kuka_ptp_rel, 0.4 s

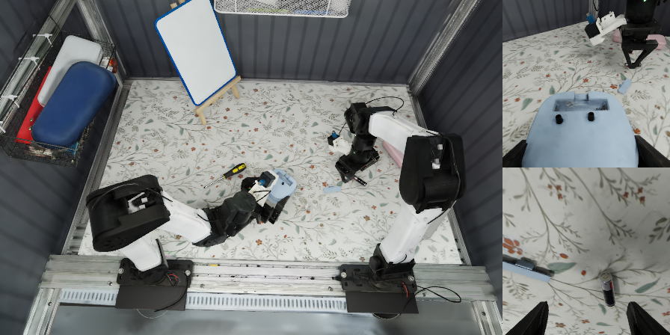R joints 7 107 74 -62 5 -29, 309 -273 51, -9 -9 -99, 61 -79 2, 67. L joints -65 90 22 49 -23 -6, 219 -15 103, 72 -62 -32, -66 -75 0, 88. Camera -169 45 885, 51 0 -86, 3 -100 1

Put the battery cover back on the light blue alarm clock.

R: PTP_REL {A1 3.38, A2 -2.36, A3 -2.70, A4 2.06, A5 -1.20, A6 13.10}
R: GRIP(66.7)
L: GRIP(47.5)
